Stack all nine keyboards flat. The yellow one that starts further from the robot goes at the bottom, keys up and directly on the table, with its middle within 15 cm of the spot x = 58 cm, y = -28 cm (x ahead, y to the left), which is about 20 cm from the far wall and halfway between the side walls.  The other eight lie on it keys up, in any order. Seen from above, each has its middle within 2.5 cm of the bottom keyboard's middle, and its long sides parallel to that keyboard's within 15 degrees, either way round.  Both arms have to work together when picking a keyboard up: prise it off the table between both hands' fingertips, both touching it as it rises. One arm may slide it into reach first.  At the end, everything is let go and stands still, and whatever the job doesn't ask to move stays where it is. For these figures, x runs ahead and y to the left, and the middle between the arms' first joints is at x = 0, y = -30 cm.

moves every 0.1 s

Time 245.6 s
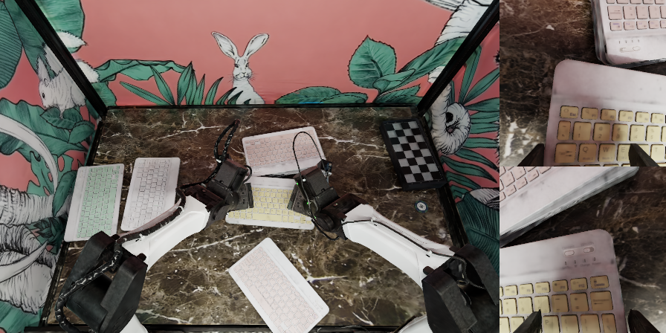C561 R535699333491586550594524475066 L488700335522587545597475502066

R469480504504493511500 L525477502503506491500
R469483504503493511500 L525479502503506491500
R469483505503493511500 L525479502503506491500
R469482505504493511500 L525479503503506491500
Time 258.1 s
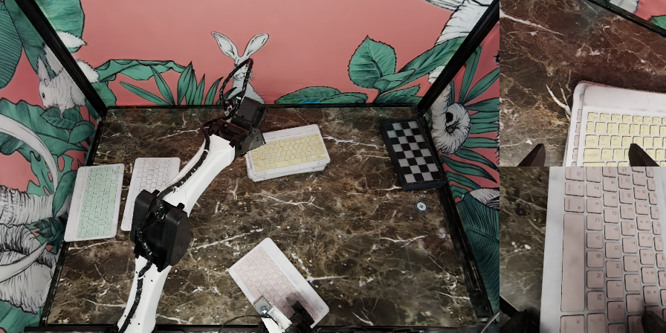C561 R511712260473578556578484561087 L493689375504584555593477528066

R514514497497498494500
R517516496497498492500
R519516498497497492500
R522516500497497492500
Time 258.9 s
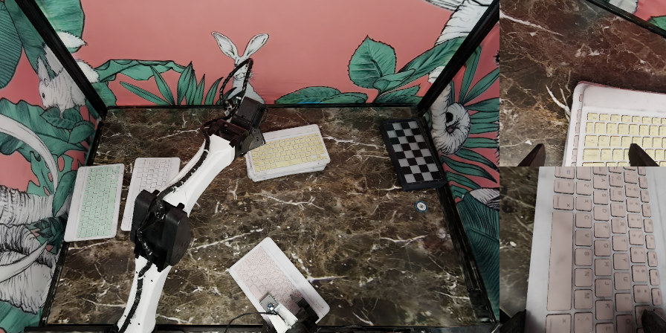C561 R515713263470578556577485562087 L493689375504584555593477528066

R532512512499495492500
R530511512500494493500
R529511512499493492500
R528511511499493492500
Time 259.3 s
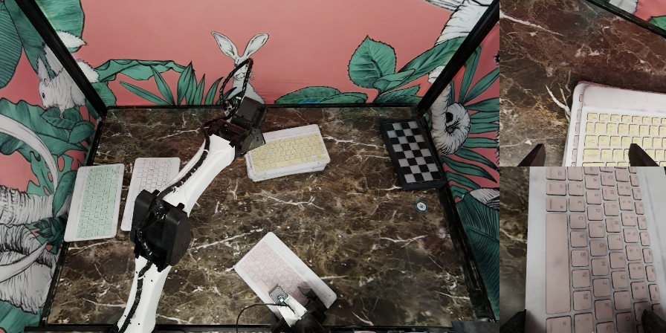C561 R520713267470577556576484563087 L493689375504584555593477528066

R528511509498493492500
R527512507497492492500
R528512508494492490500
R528512510493491489500
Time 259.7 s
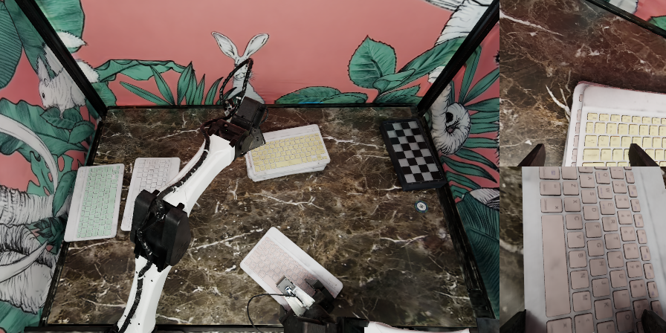C561 R525713272470579554574483565087 L493689375504584555593477528066

R529512510492491488500
R528512507491489488500
R527512506491488489500
R525511505492488491500
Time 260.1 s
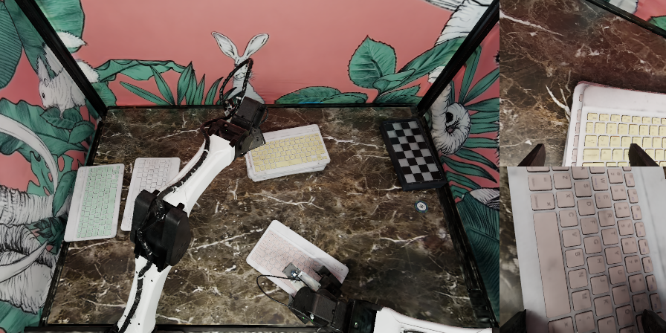C561 R531713279474583549570481569087 L493689375504584555593477528066

R524511505493487492500
R523511504494487494500
R522511505495487495500
R521511505495487496500
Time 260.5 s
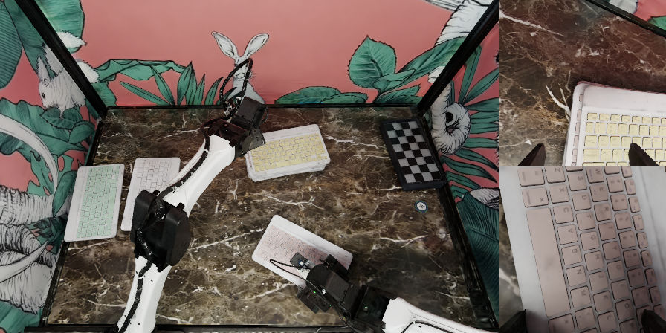C561 R537713284474585545566481573087 L493689375504584555593477528066

R519510506496486497500
R518510506497486498500
R516509506497486498500
R515509506497486499500
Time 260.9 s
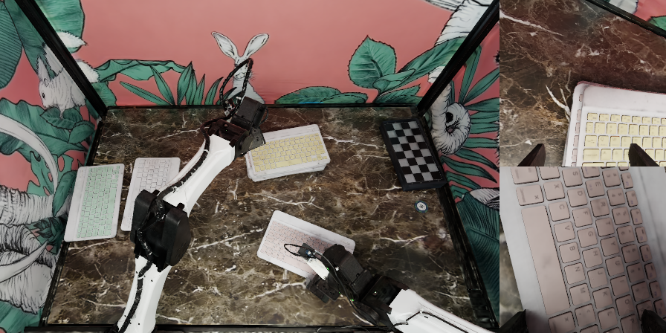C561 R542713289471586542561483577087 L493689375504584555593477528066

R514508507498486498500
R512508507498487498500
R509507504499489498500
R505504498499491499500
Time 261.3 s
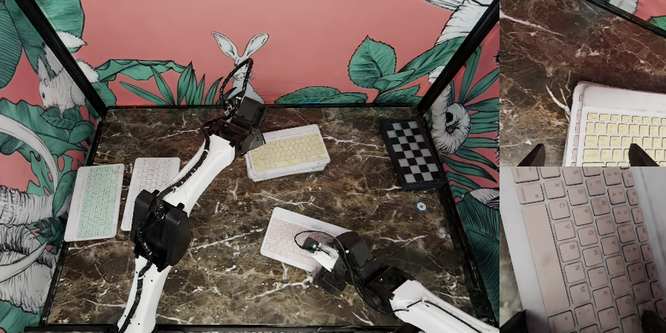C561 R545713293467586539555484582087 L493689375504584555593477528066

R502501494498493499500
R500499492498494500500
R499496491497495501500
R497494491498496502500
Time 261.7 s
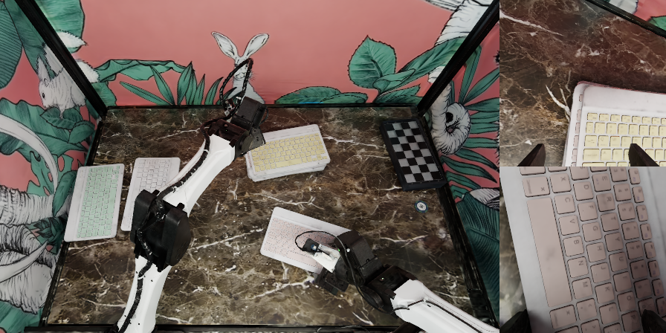C561 R546713292468587537552483584087 L493689375504584555593477528066

R495491493498496503500
R493491495499496504500
R493492498500497504500
R494494498500497504500
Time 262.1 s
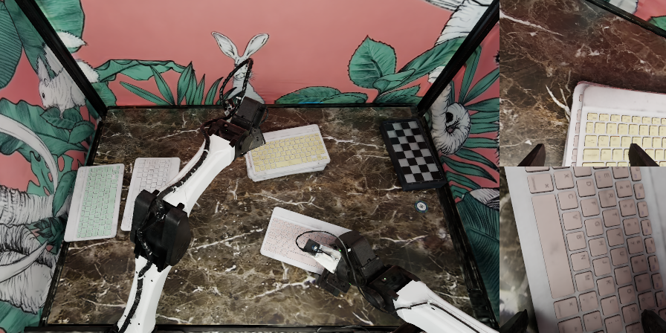C561 R546712292469588536552484584087 L493689375504584555593477528066

R493495498500497504500
R493495498500497504500
R493494499500497505500
R493495499500497504500
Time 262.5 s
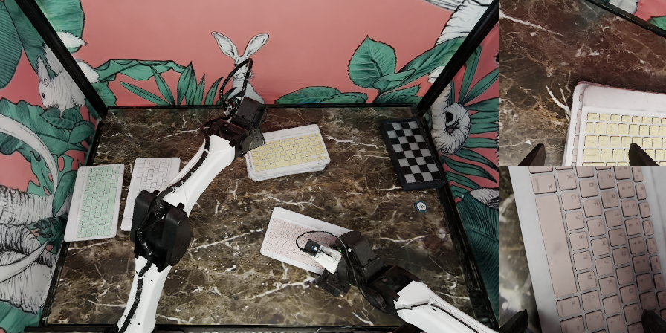C561 R545711291467587536551485584087 L493689375504584555593477528066

R494496499500497503500
R496498499
R499500500
hold
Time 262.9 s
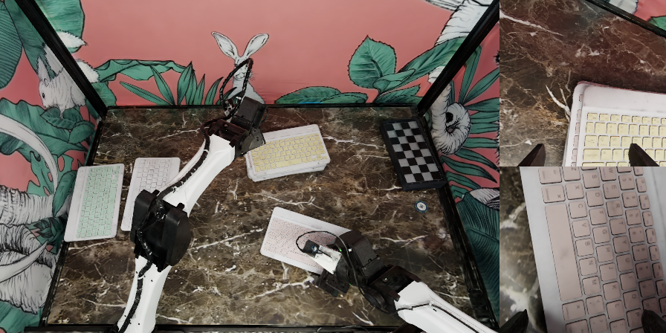C561 R544711291464587535550486586087 L493689375504584555593477528066

hold
hold
hold
R502497501500504501500 L502502495500502500500
R504494502500508502500 L503503490500503500500
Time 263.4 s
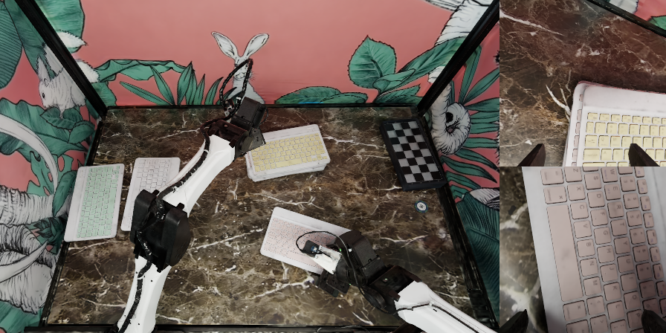C561 R544710291464586535550486586087 L492690374504584554593477528066

R506493503499514504479 L506505482499505500500
R510494504497520504479 L512504478500507499500
R513498504496524505488 L518504474501509499500
R516500505495527505500 L520505472501511499500
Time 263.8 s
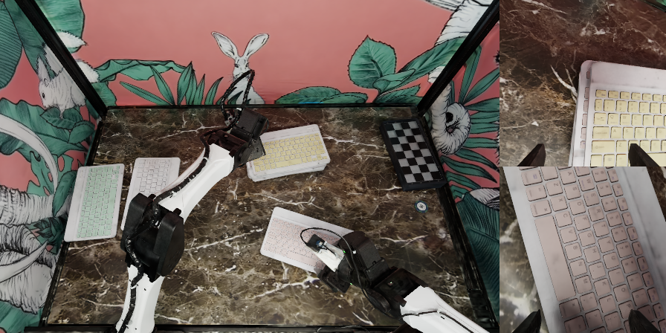C561 R545707292464584540562490577067 L494692366506585552595479524066

R517501505496529505500 L520505472501511498500
R518504504495530505500 L519505473501511498500
R519506503495530505500 L518506473501510498500
R520508501494530505500 L519506473501510499500
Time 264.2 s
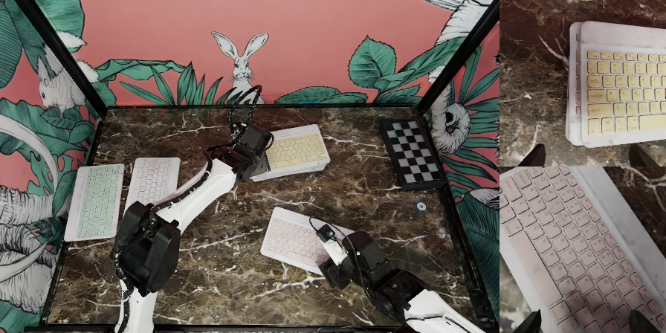C561 R547705295468583546580497560067 L498694356511585551596478516066

R520508501494530505500 L519507472500511499500
R521508502495530505500 L518507471500511499500
R521508502495530505500 L517508471500511499500
R521509502495531505500 L517508470500510499500
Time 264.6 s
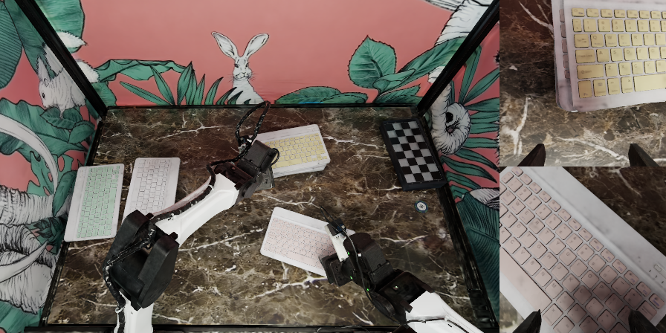C561 R550705296475583550592505538067 L502697347516586549597478507066

R521508502495531505500 L518508471500510498500
R522509502495531505500 L518509470500510498500
R522509502495531504500 L517509470500510499500
R522509503495531504500 L517510470500510499500
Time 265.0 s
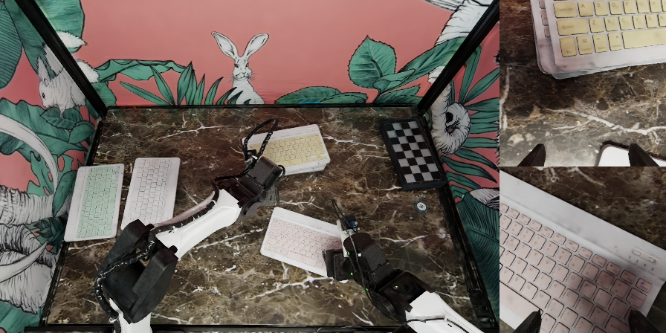C561 R554706297482583552598513513067 L506700336520586547597478499066

R522508503495531504500 L517510470500511499500
R522506504496531504500 L516510470499511499500
R521503505497531504500 L516510471499510499500
R519502506498529504500 L515509473499509499500
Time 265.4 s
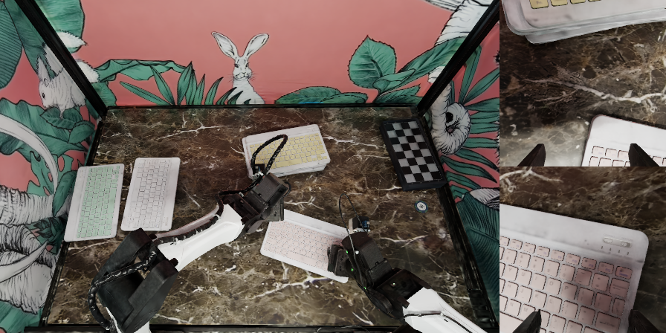C561 R558707297490585551597519487067 L510703327525586544597477490066

R517501506499524503500 L513508478500508499500
R516501505499521502500 L510508482500507499500
R514501504499518501500 L508507486500506499500
R513501504499516500500 L508506487500505500500
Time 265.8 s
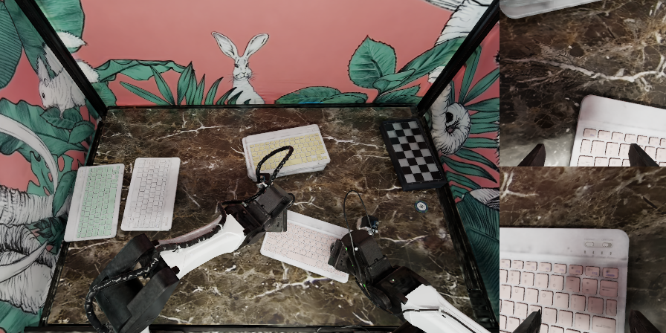C561 R560707298494586551593523471067 L512705322527586542596477486066

R513501504500515499500 L508505488500505500500
R513501503500512498500 L507504490499504500500
R512501503500511498500 L505505490499504500500
R512501503500511498500 L504507490499504500500
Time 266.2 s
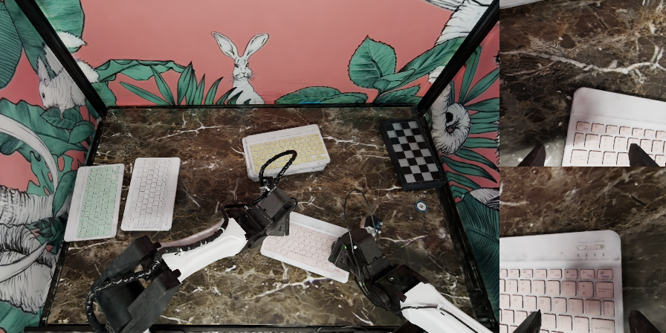C561 R561708299497586550590525464067 L513705319529586542596476483066

R512501503500511498500 L504508489499504500500
R512501503500510498500 L505508489499504500500
R511500502500508498500 L504505492499503500500
R511500502500507497500 L503504495
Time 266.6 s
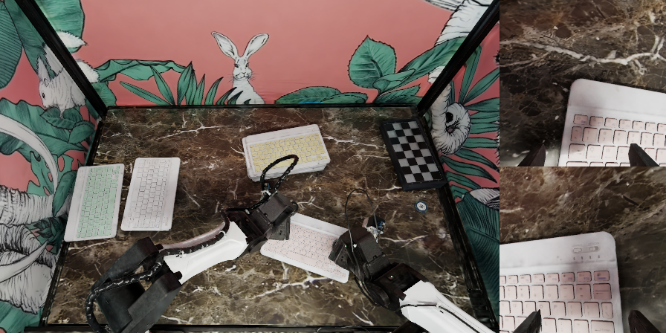C561 R562708299498586550587526459067 L514706317529587541595476482066

R510501501500505497500 L502503496
R509501501500505496500 L502503496
R508501501500504497500 L502503496
R505501501500503498500 L502503496
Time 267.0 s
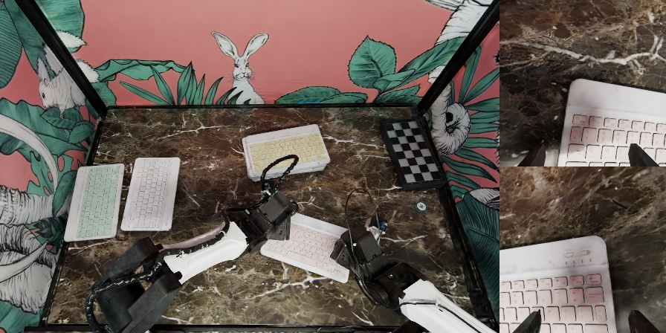C561 R563708299502587550586524455067 L514706317529586541595476482066

R503500501 L502503496
L501503497
L501502498
hold
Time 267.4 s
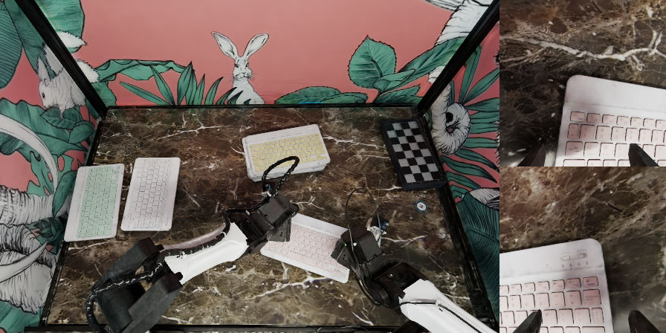C561 R564708300503586550586523454067 L514707316530587540595476480066

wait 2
R500504500 L499505501
R501508501500499500500 L498509502500501500500
R501511501 L498513502
R500513500 L498516502
R499514498 L499516502
